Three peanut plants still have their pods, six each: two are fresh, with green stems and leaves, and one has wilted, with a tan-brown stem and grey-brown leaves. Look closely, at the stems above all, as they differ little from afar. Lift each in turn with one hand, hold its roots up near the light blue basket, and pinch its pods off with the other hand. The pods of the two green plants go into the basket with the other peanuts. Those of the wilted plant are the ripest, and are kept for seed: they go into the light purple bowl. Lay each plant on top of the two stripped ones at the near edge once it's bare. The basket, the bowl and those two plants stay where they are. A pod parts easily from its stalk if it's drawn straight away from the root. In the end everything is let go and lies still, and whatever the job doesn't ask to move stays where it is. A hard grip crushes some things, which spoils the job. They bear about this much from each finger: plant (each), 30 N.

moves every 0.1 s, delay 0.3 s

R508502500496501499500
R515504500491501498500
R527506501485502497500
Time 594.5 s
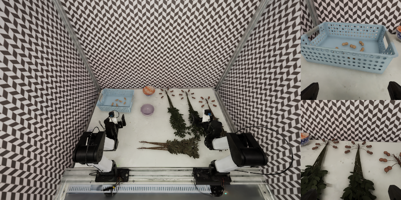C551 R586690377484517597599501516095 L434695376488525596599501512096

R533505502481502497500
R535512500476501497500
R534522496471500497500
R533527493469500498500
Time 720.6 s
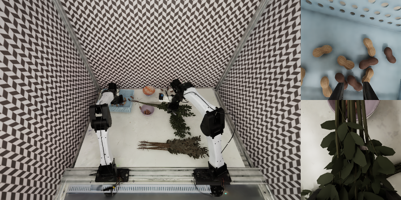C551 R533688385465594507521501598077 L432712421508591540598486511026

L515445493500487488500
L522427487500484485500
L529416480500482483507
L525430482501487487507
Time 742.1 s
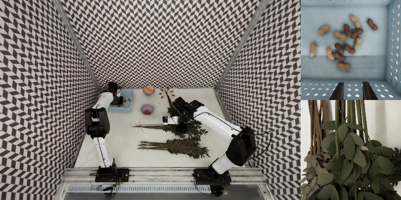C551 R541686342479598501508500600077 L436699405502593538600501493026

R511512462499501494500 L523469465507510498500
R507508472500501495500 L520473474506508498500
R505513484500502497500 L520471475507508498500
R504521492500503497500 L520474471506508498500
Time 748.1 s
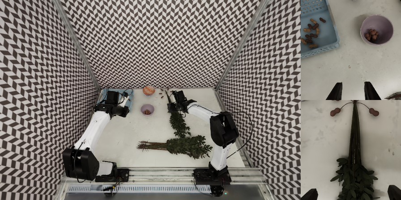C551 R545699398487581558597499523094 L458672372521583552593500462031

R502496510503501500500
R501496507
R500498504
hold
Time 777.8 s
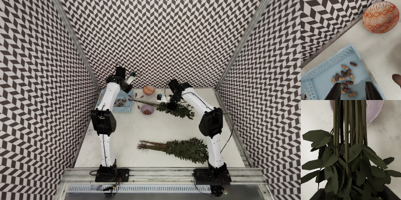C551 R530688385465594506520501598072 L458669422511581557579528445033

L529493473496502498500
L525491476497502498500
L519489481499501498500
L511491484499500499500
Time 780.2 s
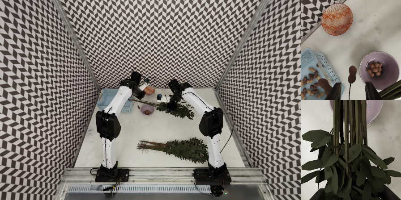C551 R530688385465594506520501598072 L482673407519587546575518437033

hold
L500503501
L500503501
L501503501
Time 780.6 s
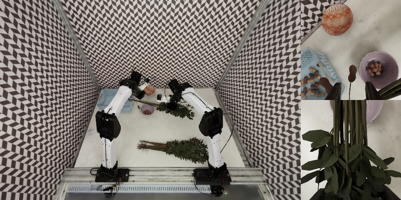C551 R530688385465594506520501598072 L482672407519587546575518437033

L501503501
L501503500
L500504500
L500504500
L501515505
L502527510
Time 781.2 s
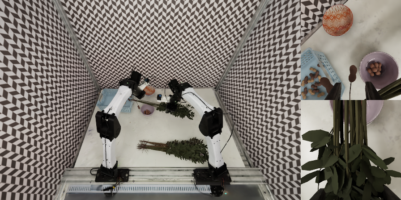C551 R530688385465594506520501598072 L482672407519587547575518437033

L504533513
L504537514
L503527511500500500495
L502516508501500500495
L501507505
L501505504
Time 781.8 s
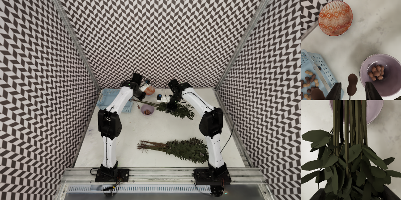C551 R530688385465594506520501598072 L483679409518587545575517436033

L500506502
L500506502
L500506501500500500495
L500505501500500500495
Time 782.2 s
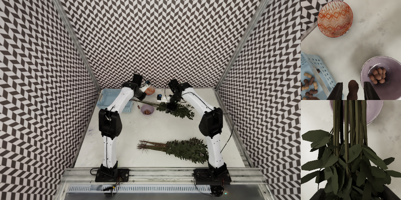C551 R530688385465594506520501598072 L484680410519587546575518437029

L500504500499500500492
L500502500500500500492
L499501500500500500492
L499501500500500500492
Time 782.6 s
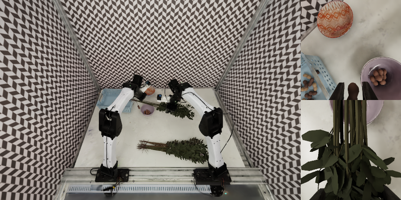C551 R530688385465594506520501598072 L484682411519587547575518437024

L499500500499500500493
L499500500500500500495
hold
hold
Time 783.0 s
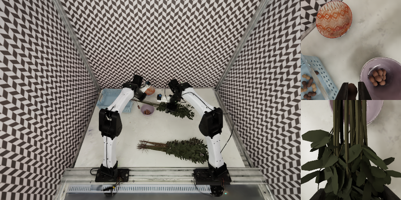C551 R530687385465593507520501598072 L484682411519586546575517436013

hold
L503500503500500500506
L507500507
L511500511
L515499514
R498500498 L516497515
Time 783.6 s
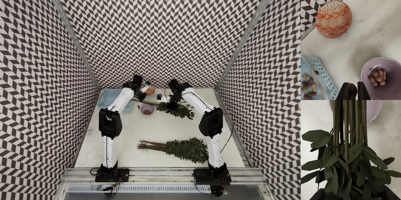C551 R530687385465593507520501598072 L484682411519587546575517436013

R498500497 L518496515
R496500496 L508484520505495495500
R496499497 L497473523509492490500
R498499499 L478461523510490486500
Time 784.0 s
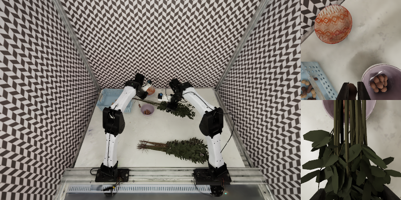C551 R531687387465593508523500597072 L487683416520587546574517435012

R499499502 L463450527513489482500
R500499503 L455451523511491482500
R500499503 L458454516510493484500
R500499502 L467458508509497485500
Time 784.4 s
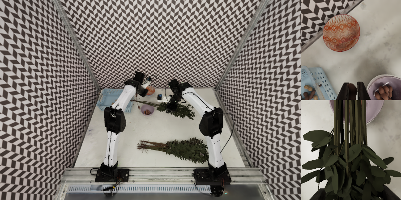C551 R530688385465594506520501598072 L485681422521584551579516441012

R500499502 L485465502507500488500
R500499502 L487473500505501489500
R501499502 L483479501504500489500
R500499502 L474483502503499489500
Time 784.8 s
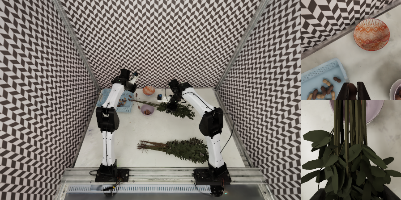C551 R530688385465594506520501598072 L465676429523578558587509452012

L477483501503499491500
L479491501502499492500
L484502501501500492500
L485513501500501491500
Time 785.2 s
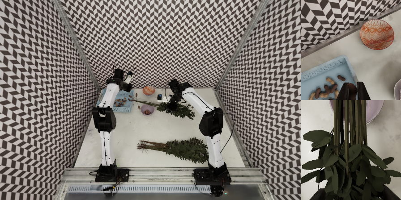C551 R530688385465594506520501598072 L457676430528577558589502454012

L491509501500501492500
L492515503500500493500
L496522504499499493500
L497536504497498492500
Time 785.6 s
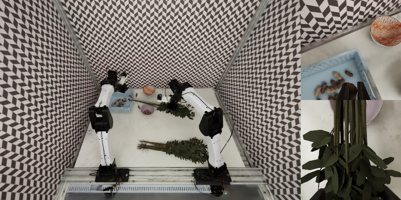C551 R530687385465594506520501598072 L448680430530576557591496458012

L501529503497499493500
L503531505497497493500
L505530506497496493500
L506536506497495492500
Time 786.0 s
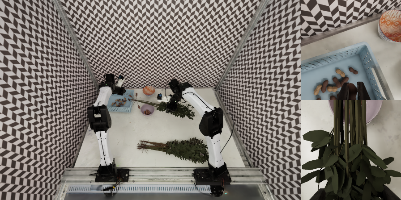C551 R530687385465593506520501598072 L444688430531577556592492461012

L507529504497496493500
L508532503496495493500
L509532505496494493500
L509530506497493493500
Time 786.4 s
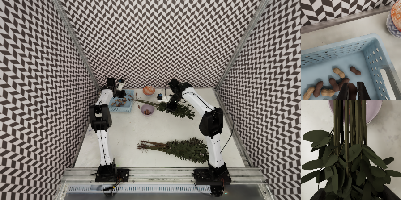C551 R530687385465593507520501598072 L443700431531578554593487465012

L508522504497495494500
L507511502498497496500
L507500503500499497515
L507496503502500498515
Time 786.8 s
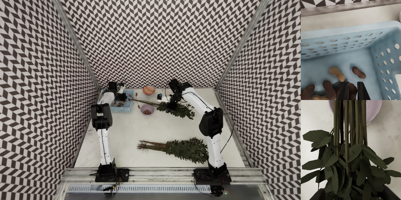C551 R530687385465593507520501598072 L443710431532580552594481472012

L507496503501500498510
L507496502
L507497501
L506497501
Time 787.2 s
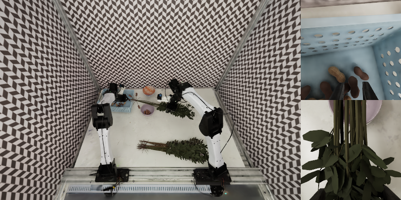C551 R530687385465593507520501598072 L443713431532580551594479474026

L503481501502500501500
L498464500503499503500
L492443497505498505500
L487422495506497506500
